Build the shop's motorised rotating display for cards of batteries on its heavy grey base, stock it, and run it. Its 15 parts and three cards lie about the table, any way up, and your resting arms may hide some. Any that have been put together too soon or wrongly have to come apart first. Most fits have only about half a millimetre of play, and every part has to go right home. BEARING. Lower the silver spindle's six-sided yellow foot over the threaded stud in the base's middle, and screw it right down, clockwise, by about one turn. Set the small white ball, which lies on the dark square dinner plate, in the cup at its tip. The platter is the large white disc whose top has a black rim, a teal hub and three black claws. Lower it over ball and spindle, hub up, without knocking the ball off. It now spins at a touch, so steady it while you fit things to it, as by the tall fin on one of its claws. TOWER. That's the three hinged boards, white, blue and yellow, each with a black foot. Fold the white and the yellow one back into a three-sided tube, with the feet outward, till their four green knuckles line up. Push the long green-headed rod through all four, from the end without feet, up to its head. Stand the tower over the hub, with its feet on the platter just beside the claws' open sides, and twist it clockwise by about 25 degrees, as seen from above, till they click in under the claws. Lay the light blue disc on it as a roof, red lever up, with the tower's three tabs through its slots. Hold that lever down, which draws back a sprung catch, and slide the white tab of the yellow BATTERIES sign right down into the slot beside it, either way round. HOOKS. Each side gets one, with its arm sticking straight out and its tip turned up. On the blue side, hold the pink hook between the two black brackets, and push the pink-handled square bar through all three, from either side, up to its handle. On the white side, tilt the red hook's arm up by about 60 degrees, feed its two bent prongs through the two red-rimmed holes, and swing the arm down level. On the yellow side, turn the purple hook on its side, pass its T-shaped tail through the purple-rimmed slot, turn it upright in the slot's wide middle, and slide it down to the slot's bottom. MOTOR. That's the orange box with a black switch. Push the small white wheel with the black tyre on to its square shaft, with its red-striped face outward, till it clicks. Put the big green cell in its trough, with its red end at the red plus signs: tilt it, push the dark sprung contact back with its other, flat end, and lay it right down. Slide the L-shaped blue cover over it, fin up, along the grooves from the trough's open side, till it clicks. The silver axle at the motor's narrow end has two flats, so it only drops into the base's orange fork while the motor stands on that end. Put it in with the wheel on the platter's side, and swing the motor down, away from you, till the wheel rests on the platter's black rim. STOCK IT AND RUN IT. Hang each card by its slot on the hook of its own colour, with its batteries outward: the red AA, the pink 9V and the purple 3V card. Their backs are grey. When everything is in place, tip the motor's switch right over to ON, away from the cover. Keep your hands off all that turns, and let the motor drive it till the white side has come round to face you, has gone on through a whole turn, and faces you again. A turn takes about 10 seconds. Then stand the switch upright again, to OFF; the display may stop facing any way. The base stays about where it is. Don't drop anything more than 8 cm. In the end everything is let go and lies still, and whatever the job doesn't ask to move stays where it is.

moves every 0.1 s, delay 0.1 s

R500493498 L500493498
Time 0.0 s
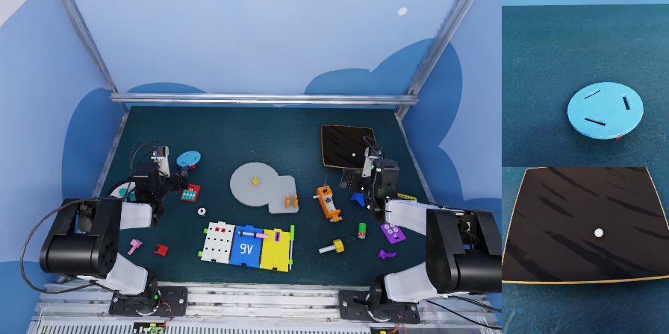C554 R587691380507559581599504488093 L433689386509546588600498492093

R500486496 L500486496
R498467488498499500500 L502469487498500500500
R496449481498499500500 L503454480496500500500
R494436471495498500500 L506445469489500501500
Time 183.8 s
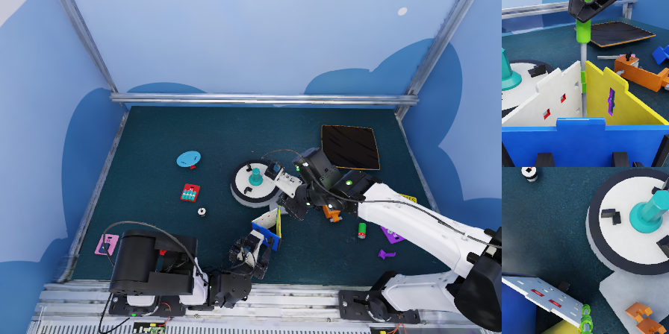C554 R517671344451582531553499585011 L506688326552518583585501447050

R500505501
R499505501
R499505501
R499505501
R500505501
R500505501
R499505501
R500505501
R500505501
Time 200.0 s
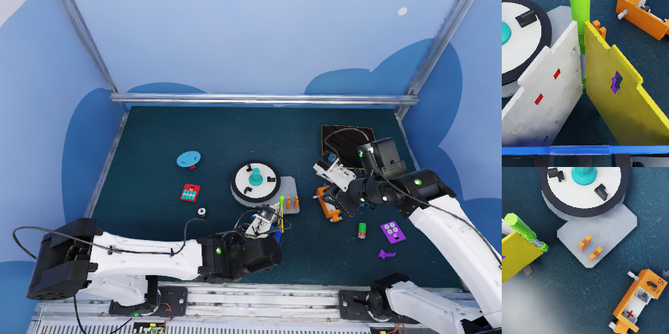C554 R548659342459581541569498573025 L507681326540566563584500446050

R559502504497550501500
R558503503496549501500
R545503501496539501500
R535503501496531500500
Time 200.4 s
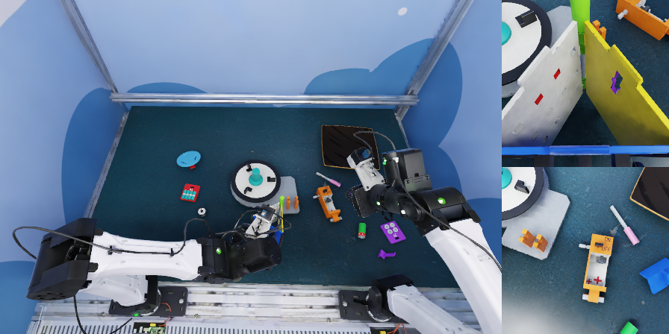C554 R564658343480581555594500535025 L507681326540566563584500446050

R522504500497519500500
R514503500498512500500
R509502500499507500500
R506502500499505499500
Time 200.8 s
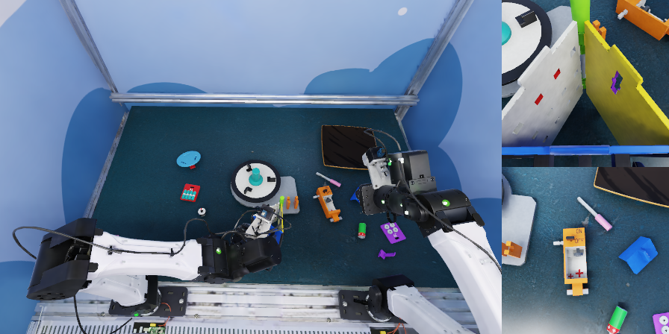C554 R570658342489582557598501517025 L507681326540566563584500446050

R506501500499504499500
R505502500499504499500
R504501500
R503501500
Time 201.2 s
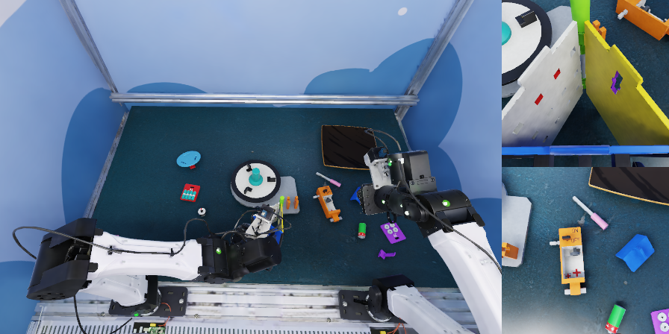C554 R571658342491582557599501515025 L507681326540566563584500446050

hold
hold
hold
hold
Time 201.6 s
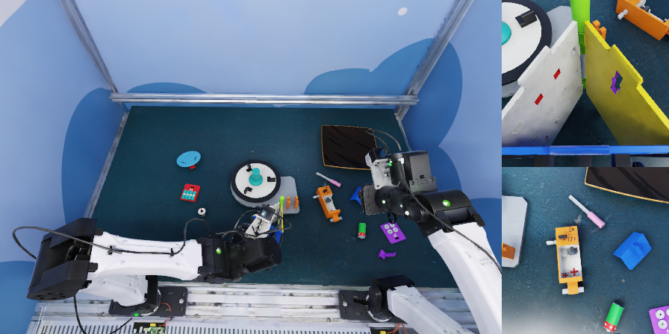C554 R572658342492582557599500513025 L507681326540566563584500446050

R494504504501495501500 L497496503501496500490
R489507508502491503500 L495492507501492500490
R473517518505479507500 L489479516501479500490
R458523528509468510500 L485465525500469499490
R444528537513457514500 L481457532501460499490
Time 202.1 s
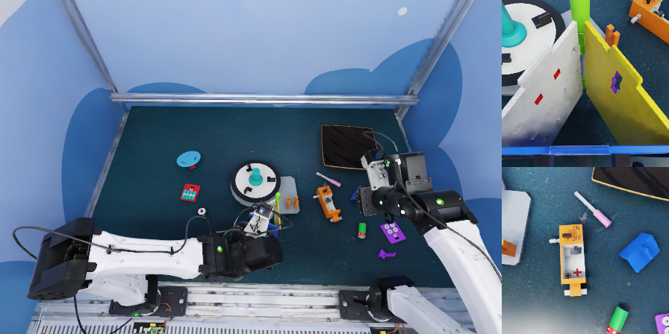C554 R570664344487583555598502520025 L505677328534566567589501455050

R436525543517451517500 L472461533500456501490
R432521546521447519500 L468477525499463505490
R429516547524445521500 L469487516499471507490
R427513545526444523500 L473498506499482508490
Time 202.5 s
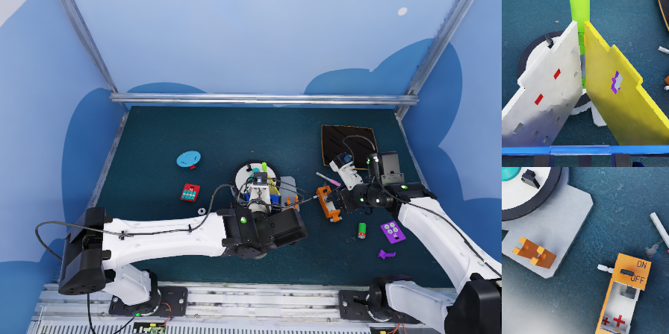C554 R555680355455578544581514557025 L503663339510565576599495491050

R427512542526444524500 L482502501499490507490
R430505541527446524500 L488503500500495505490
R433500540528448525500 L492502501500497505490
R442498530524454523500 L495502501500498504490
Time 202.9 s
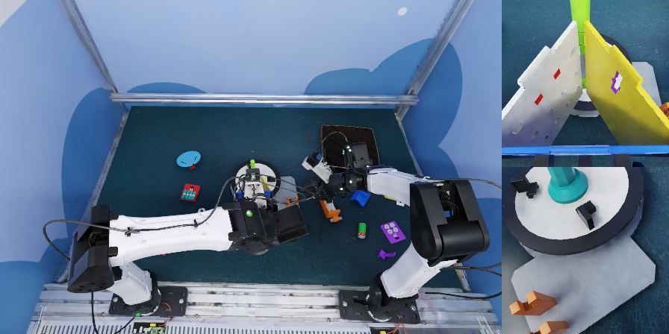C554 R537694369426563523542517589025 L499662339501566575600497501050

R450500520519459521500 L495501501500498504490
R464498505513469517500 L497501501501498503490
R474496496508477514500
R485493488503485510500
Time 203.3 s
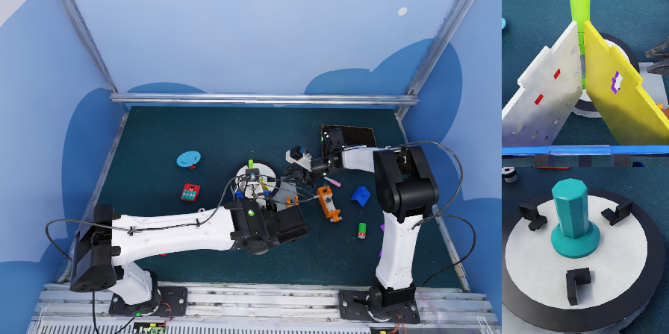C554 R524697381414550505507502600025 L498663340498565576600500503050

R490492489500490508500
R492492490499493507500
R492494491498495506500
R492495492498496506500
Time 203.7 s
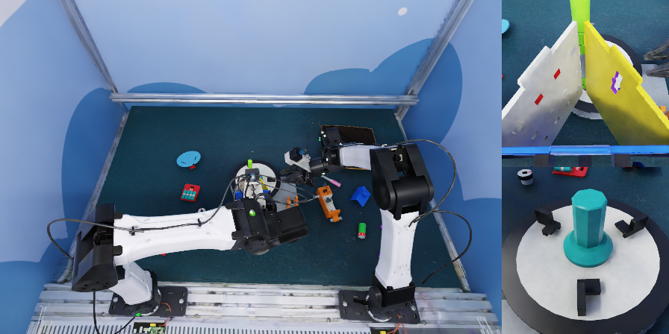C554 R523697380412548500499499600025 L498663340497565576600500504050

R492495493498496505500
R494496494498496505500
R496497496498498503500
R498498498
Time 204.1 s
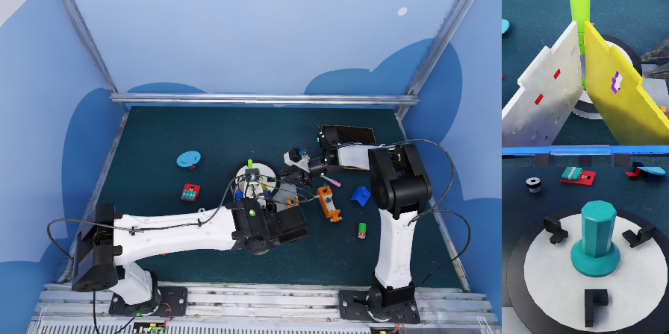C554 R521696378410544497496499600025 L498662340497565576600500504050

R499498499
hold
hold
hold
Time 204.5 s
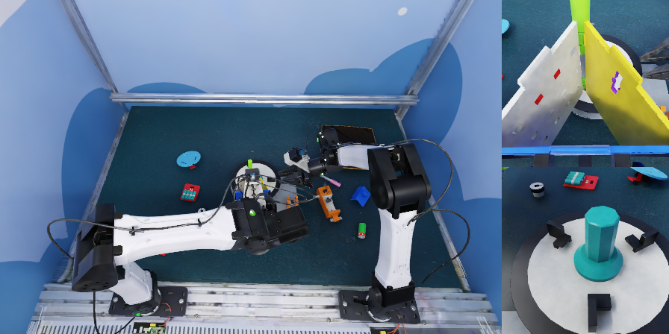C554 R521695378410543496496500600025 L498663340497565576600500504050

hold
R499501500
R497503500
R493506501
R491508502
R491510502
